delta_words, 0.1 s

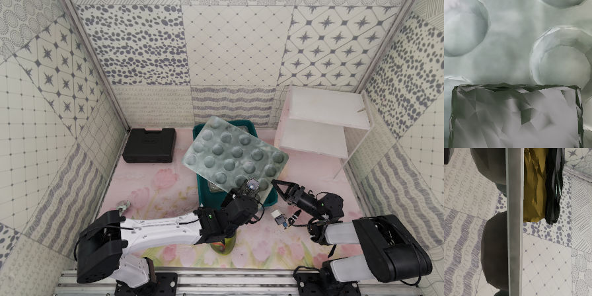R 192 681 401, -82 -11 56, -13 -92 -37, 3. L 85 693 358, 39 49 78, 83 18 -52, 51. Camera 884, 0 77 64, 100 0 0

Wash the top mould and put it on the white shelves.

R up 12 near 2 tipaway 3 tipleft 1 close 3 L right 25 up 6 away 9 ccw 2 tipright 1 close 4
